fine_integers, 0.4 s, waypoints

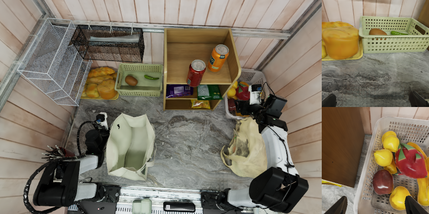R 469 -402 201, 76 13 -63, 14 -99 -3, 74. L 374 292 104, 95 -12 -28, -10 -99 7, 93. Camera 73 -2 930, 42 3 -91, 6 -100 0
46944,-40178,20081,-27577,-1738,-13006,7441,37366,29209,10366,24282,-614,18075,9340

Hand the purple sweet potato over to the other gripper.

50567,-45105,11523,-26601,-3720,-6493,8682,37368,29209,10370,24280,-614,18077,9340
